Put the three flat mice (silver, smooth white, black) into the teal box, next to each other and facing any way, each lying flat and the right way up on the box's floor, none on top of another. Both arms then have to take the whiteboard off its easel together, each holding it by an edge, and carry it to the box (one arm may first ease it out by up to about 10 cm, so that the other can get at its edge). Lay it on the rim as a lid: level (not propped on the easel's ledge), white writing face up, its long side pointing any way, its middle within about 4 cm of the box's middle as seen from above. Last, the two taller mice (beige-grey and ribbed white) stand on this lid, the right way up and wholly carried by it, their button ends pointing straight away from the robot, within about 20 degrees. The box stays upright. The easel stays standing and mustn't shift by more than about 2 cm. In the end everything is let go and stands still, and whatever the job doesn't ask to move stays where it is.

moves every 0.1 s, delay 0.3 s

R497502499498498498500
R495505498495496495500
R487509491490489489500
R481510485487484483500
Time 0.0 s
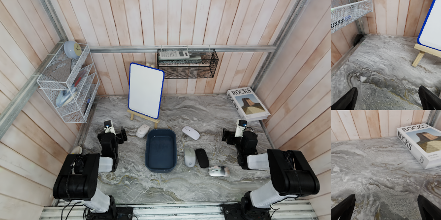C551 R595705382502538592600506495090 L426701375477529593597502523090

R473507478484475479500
R470509472482469476500
R472509469479465476495
R472510468477463476495
R474508466475462479495
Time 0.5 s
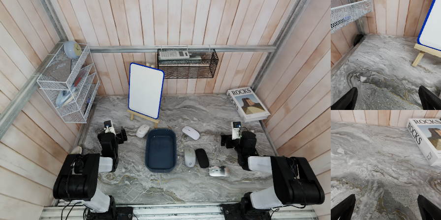C551 R591708377495550587599491510090 L426701375477529593597502523090

R474507463474462481500
R475506455472461482500
R474506448471459483500
R475507437471458484500
R477508429471457484500
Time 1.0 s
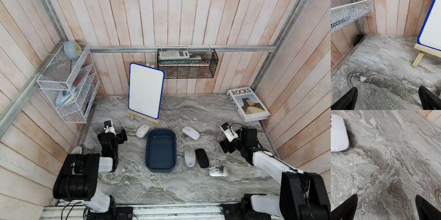C551 R582707367479573565578472557083 L426701375477529593597502523090

R480509421471457485500
R484507419473458485500
R490501425477463488500
R496497432481467490500
R501493448485475493500
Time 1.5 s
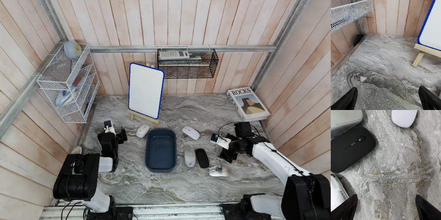C551 R573709346474593526534483593083 L426701375477529593597502523090

R502492460488481495500
R502493472491488497500
R501494481494493498500
R502495486495496499500
R501495490496497499500
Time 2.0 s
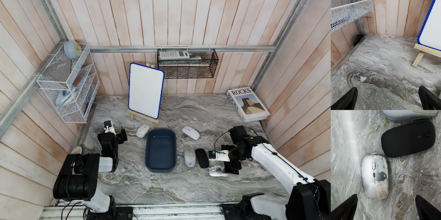C551 R572709331477597506505495600083 L426701375477529593597502523090

R501495491497498500500
R501495492497498500500
R501497493497498500500
R500498494
R500499496
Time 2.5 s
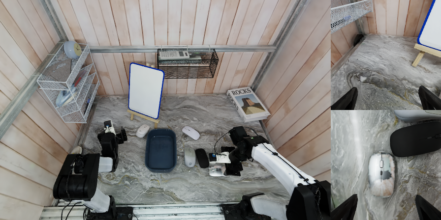C551 R572708328478597503501497600083 L426701375477529593597502523090

R500500498
hold
hold
hold
hold
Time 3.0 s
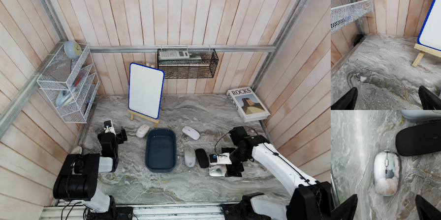C551 R573707326478598500499500600083 L426701375477529593597502523090

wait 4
R498505501
R496511500500501500500
R495524499500503500500
R495537497499505500500
R496542496498505500500
R496539500500505500500
R496529504501504500500
R497523504502503500500
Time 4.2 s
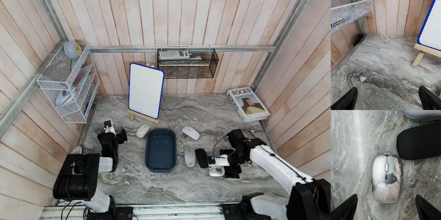C551 R572715325478598500500500600083 L426701375477529593597502523090

R498515503
R500511500
R500508498
R501508496
R502508494497502499500
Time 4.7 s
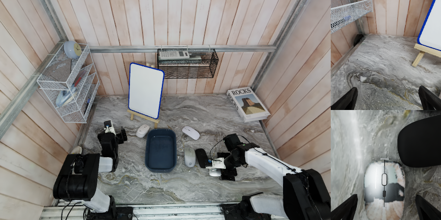C551 R570722327477597503502497600083 L426701375477529593597502523090

R502508493497502499500
R502506493497501499500
R501503496
hold
hold
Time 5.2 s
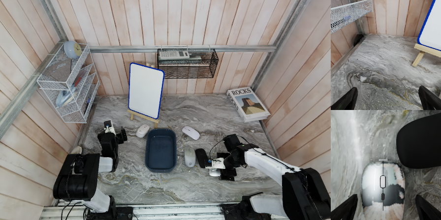C551 R570723327477597502503499600083 L426701375477529593597502523090

hold
hold
R501500500500500499460
R501500500500500499460
R501500500500500499477
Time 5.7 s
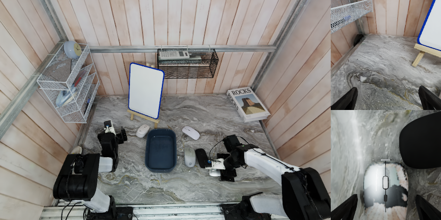C551 R570724326477597502504499600083 L426701375477529593597502523090

R501500500500500500487
R501500500500500500487
R501500500500500500487
R501493499
R502486498
